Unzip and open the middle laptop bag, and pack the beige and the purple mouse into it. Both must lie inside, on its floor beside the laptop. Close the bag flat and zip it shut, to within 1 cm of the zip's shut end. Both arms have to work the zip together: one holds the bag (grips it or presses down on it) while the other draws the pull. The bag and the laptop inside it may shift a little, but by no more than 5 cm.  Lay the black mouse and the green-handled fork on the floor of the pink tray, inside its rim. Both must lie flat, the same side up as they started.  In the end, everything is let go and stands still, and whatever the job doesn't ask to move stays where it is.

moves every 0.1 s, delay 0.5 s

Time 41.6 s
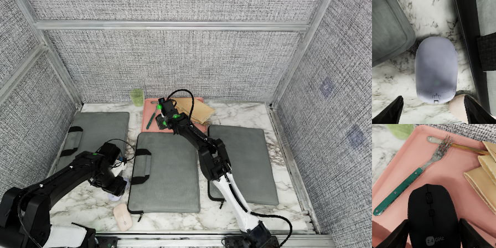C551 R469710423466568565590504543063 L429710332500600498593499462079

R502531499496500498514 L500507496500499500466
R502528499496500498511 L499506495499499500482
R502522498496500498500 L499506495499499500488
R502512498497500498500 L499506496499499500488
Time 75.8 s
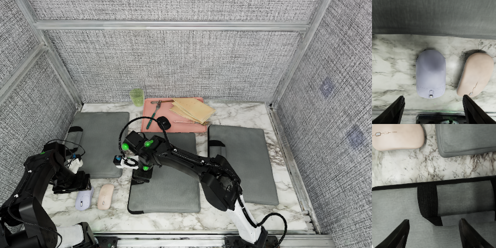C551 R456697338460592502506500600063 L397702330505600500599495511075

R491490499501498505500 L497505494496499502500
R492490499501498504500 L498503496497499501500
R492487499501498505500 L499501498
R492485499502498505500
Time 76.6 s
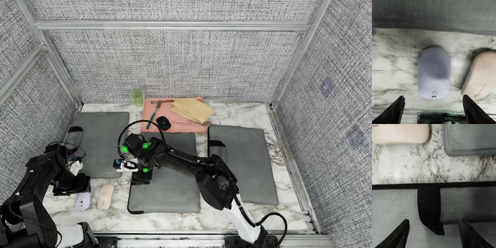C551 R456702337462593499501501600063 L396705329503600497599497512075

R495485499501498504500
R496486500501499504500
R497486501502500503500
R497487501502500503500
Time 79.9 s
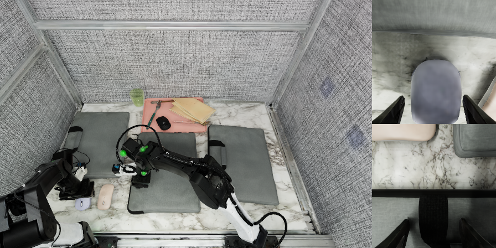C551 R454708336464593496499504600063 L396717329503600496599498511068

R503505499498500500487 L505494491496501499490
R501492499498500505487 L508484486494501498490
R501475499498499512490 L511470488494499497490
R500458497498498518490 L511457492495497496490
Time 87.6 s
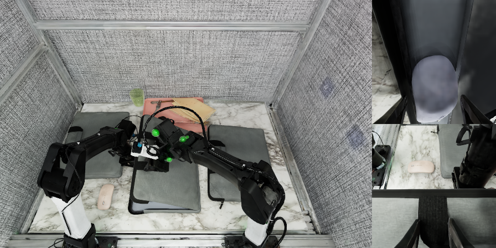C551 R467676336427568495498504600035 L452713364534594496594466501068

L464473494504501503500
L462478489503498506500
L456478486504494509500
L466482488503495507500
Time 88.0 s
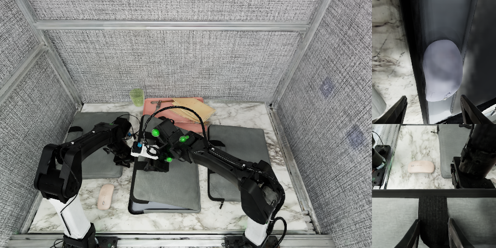C551 R467676336427568495498504600035 L447707362533594491594467500068

L474487477501497508500
L480490466500498509500
L479490456499498510500
L483487466501498508500
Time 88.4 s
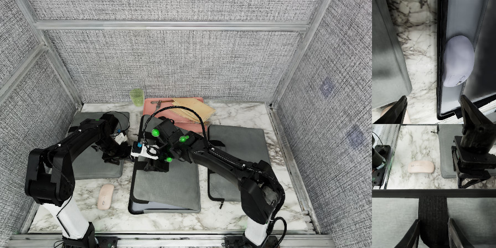C551 R467676336427568495498504600035 L436702362530595493595470501068

L483488467501497509505
L483491464500496509505
L483493461499496509500
L483491460500496509500
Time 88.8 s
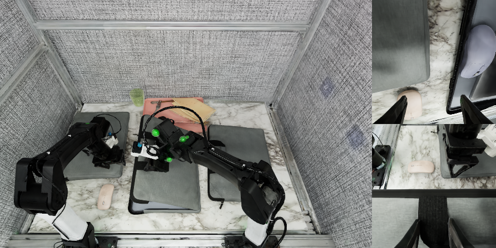C551 R467676336427568495498504600035 L428700355522597494597478505068

L483492462501496510500
L485496467503496509500
L487499473504497508500
L492506482504498505500
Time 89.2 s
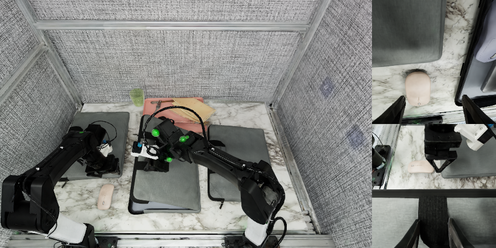C551 R467676336427568495498504600035 L424699344514599494599486506073

L495511488503499503500
L497508495503499502500
L498507500504499501500
L498506503504499501500
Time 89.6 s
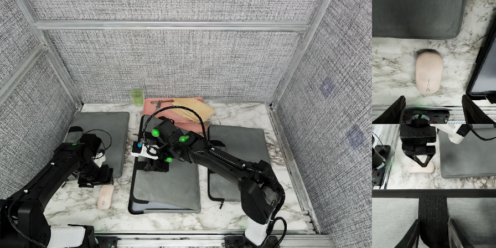C551 R467676336427568495498504600035 L420699333506600496599494509073

L498505502504499501500
L498504501503499501500
L499504501
L499504501
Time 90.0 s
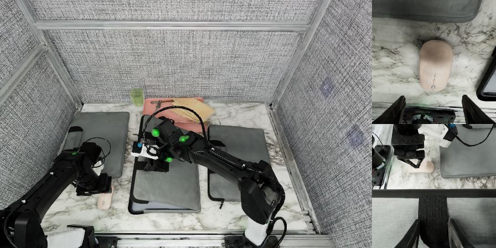C551 R467676336427568495498504600035 L419703328503600495599497510073

L499504499501499500500
L499503498
L499503498500499500500
L499501498
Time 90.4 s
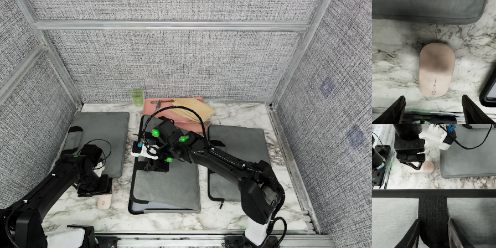C551 R467675336427568495498504600035 L419706328503600496599498510073

L499499500
L499499500
L499499500
L499498499
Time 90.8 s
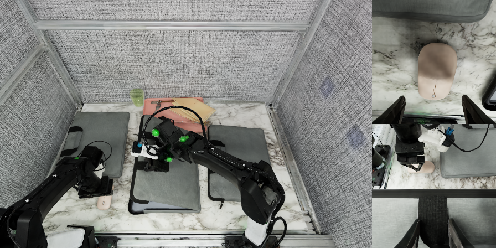C551 R467675336427568495498504600035 L419708327503600496599498510073

L499498499
L499498499
hold
hold
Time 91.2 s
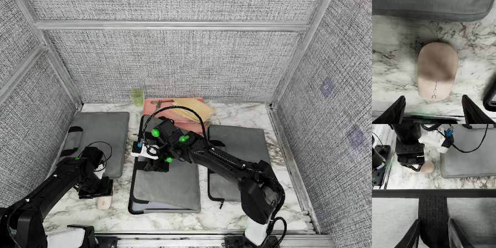C551 R467675336427568495498504600035 L418709327503600496599498510073

hold
hold
hold
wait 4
L501504507501505500500
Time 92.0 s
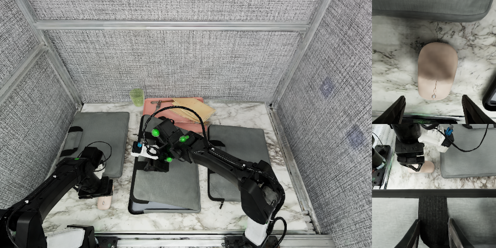C551 R467675336427568495498504600035 L418708327503600497599498510073

L502508515503510500500
L502513517503510500500
L502517518504509500500
L502519514503506500500
L501520510503504500500
L501519504500503500500
L500518499498503501500
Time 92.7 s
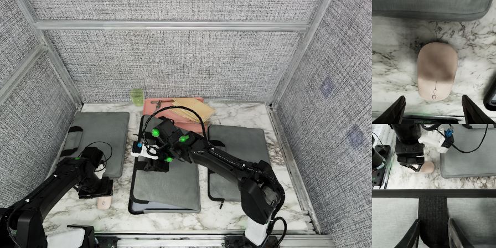C551 R467675336427568495498504600035 L419709327503600496600498508073

L500513500499503501500
L500508501
L501504504501503500470
L501503504501503500470
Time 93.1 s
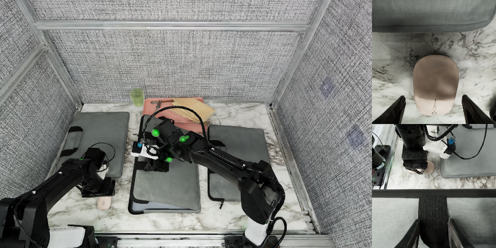C551 R467675336427568495498504600035 L419714329503600497600498504073

L501503504501503500484
L501503503500503500488
L501503502500502500488
L501503502500502500488
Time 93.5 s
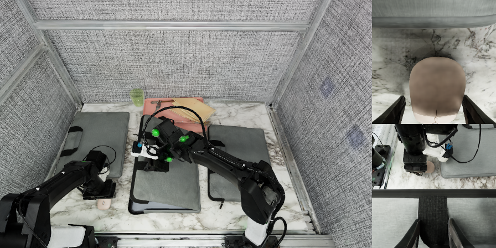C551 R467675336427568495498504600035 L419718328502600495600498504066

L500502502
L500502502
L500502502
L501502502
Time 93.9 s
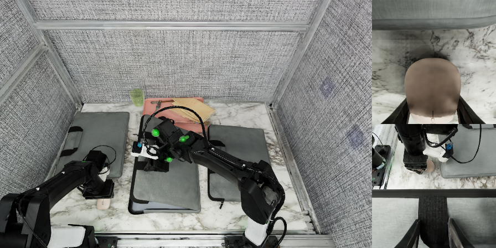C551 R467675336427568495498504600035 L419718328502600496600498503056

L500491495497501500490
L500480489494501500490
L508466492495500495490
L517454497498499490490
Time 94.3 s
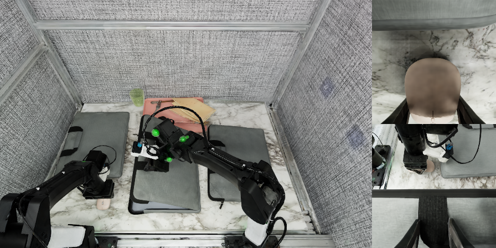C551 R467675336427568495498504600035 L419718328502600496600498503056

L530453506503499482490
L539458510505499476490
L543470511504497475490
L544478513503495475490
L544486512503494480490
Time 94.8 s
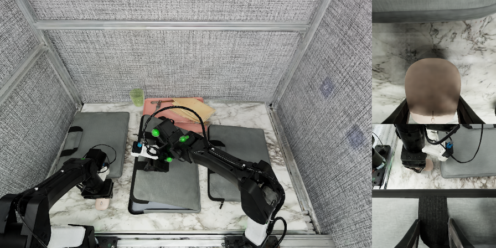C551 R467675336427568495498504600035 L419713328503600492600497502056

L542492513503493484490
L542497511502495489490
L540501507501496492490
L536504503500496494490
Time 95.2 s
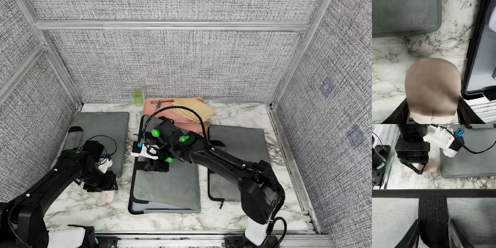C551 R467675336427568495498504600035 L428703331520598497598480501056

L531505501500496495490
L521502502500495495490
L517502503500496496490
L516503503500497496490
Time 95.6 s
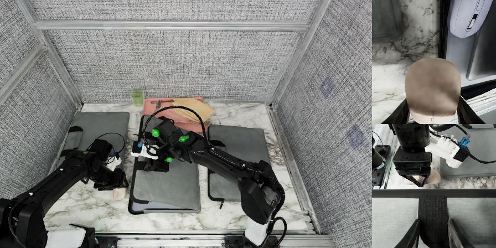C551 R467675336427568495498504600035 L439702333531595499595469500056

L515503502499498496490
L512504501499498497490
L509503501499498497490
L509503500500499497490
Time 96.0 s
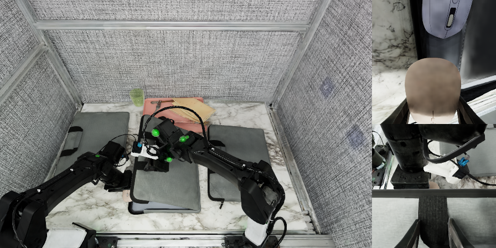C551 R467675336427568495498504600035 L447705333533595499595467500056

L507504498499498497490
L506504497498498498490
L505504497498498498490
L504501498498498498490
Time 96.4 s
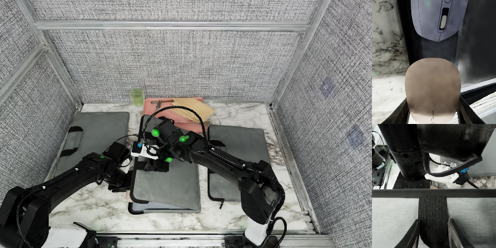C551 R467675336427568495498504600035 L450707333533594498594467499056

L504499499499498498490
L504498500499498497490
L504497500499498497490
L503497500499498497490
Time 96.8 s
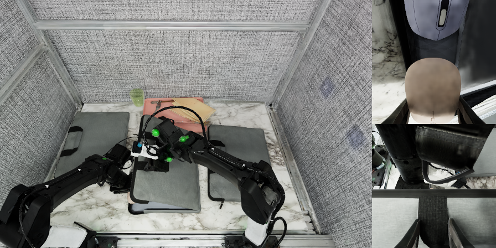C551 R467675336427568495498504600035 L451709332533594498594467499056

L503497500499498498490
L503498500499498498490
L502498500
L502498500
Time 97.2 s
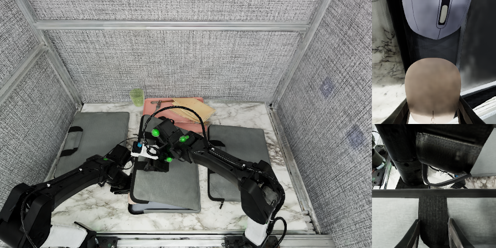C551 R467675336427568495498504600035 L451710332533594497594467499056

L501498501
hold
hold
hold
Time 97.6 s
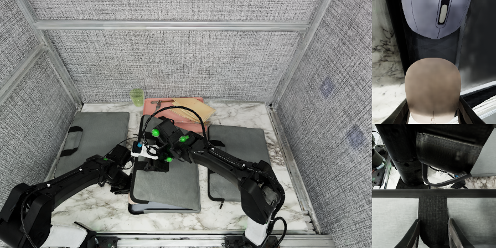C551 R467675336427568495498504600035 L452710332534594497594466500056

L502503503501500499490
L504507505502500499490
L504511502
L502515498499500501490
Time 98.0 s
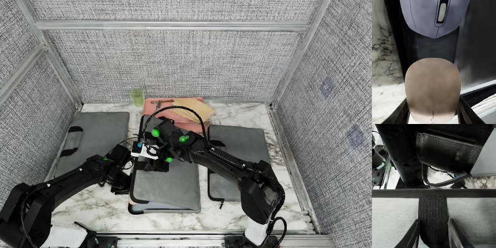C551 R467675336427568495498504600035 L452710332535594496594465501056

L501512496
L501508498
L500504499500501500514
L500504498500501501512
L499504498500501501509
L499504497
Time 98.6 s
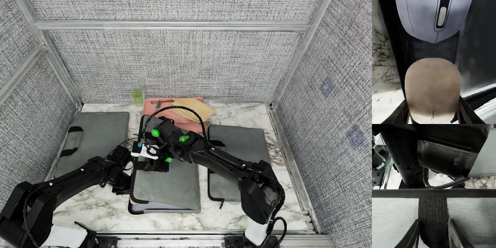C551 R467675336427568495498504600035 L453712333535594497594465501056

L499504497
L499503498
L499502499
hold
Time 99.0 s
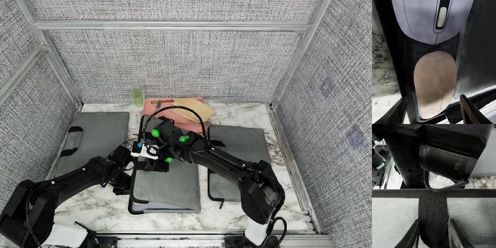C551 R467675336427568495498504600035 L453712333535593497593465501068

L493493495498501502500
L487485490496501502500
L483475488495503502500
L481464490496504501500
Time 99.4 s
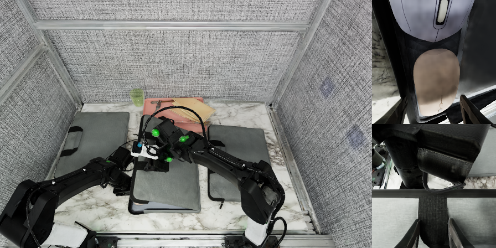C551 R467675336427568495498504600035 L453713332535594497594465501068

L480458493499505500500
L478457492499507499500
L475461494500504499500
L473463499501501498500
L477470503503499498500
L483474506504498497500
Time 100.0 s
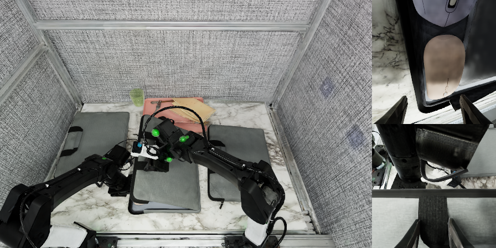C551 R467676336427568495498504600035 L449708330533594492594467501068

L492481503503500497500
L497486501502501497500
L500488500502502498500
L501489500502501498500
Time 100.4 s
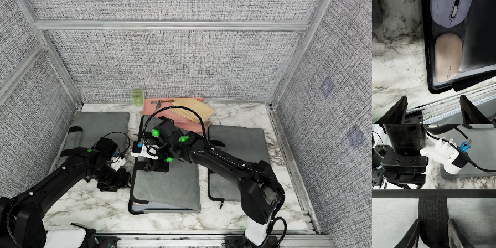C551 R467676336427568495498504600035 L441698331533594494594467501068

L501489501502501498500
L501489501502501498500
L501491502502500498500
L500494500
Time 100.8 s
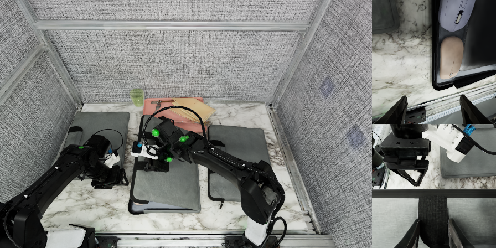C551 R467676336427568495498504600035 L438695332533594495594467502068

L500498500
hold
hold
hold
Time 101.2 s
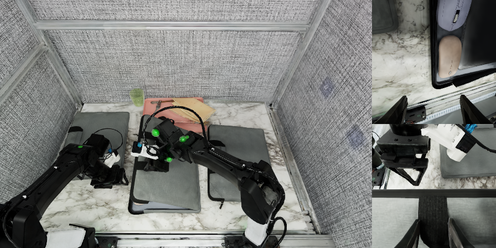C551 R467676336427568495498504600035 L438693332534594496594466501068

L492501509501503500500
L484502518502507500500
L479504529504510501500
L478507534504513502500
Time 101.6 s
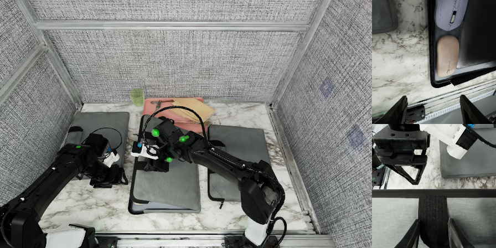C551 R467676336427568495498504600035 L438692332535594497594465501068

L479508536505515502500
L484506527505513502500
L490506528506516503495
L494506531508520504495
R498511501501501495490 L497506537509523504493
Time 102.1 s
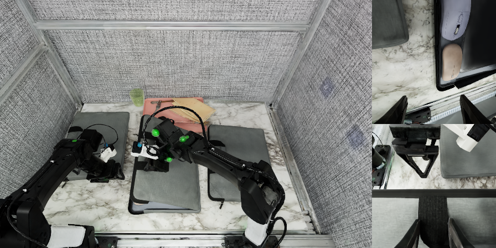C551 R467676336427568495498504600035 L433692338535594498594465497068

R497522502501502489490 L498508536509525505500
R495533504502503484490 L499508534510526505494
R495540505502503480490 L501507534510527506500
R496543504502503480490 L501507534510528506495
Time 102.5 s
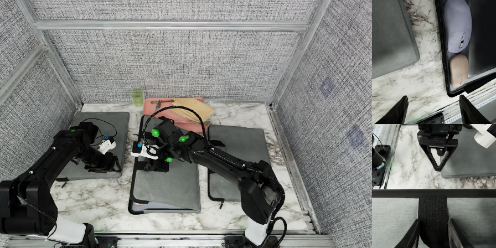C551 R467676336427568495498504600035 L429692347535594498592466483064

R498543504502503479490 L503508534510528506500
R499542502502502480490 L504509533510529506495
R499540502502502481490 L504510532510529505500
R499536502502502483490 L504509533510529505494
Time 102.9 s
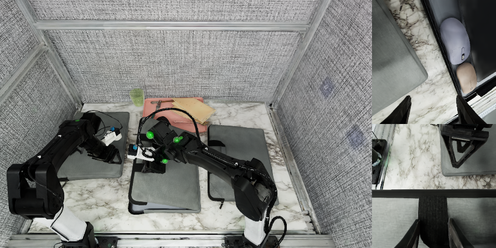C551 R463680336432573495498504600035 L429692358533595500587470460057

R499533502502501485490 L504509533510528505500
R501527502501501488490 L505510532509528506494
R502523502501501489490 L505510531509528506500
R501517502501501492490 L506511530508529505495
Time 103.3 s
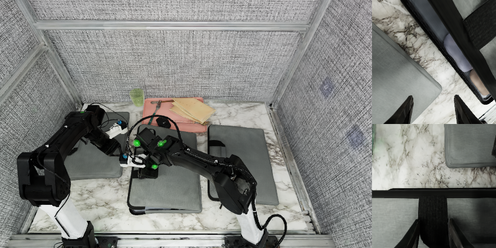C551 R458693335446584496498504600035 L429693368530595502574479436051

R498515502501500494490 L505512529508529505500
R499509502501500496490 L505512528507529505495
R500504502 L506513526506528505500
R500501502501500499522 L507513527507528505494
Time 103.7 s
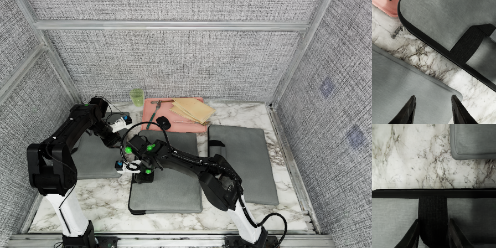C551 R456702335456590496498504600035 L429693377528596506558488419045

R500501502501500499522 L508514527507528505500
R499501502501500500517 L509517531507524505495
R498501504 L510520535508520504500
R503492501500500498500 L510526528505514503500
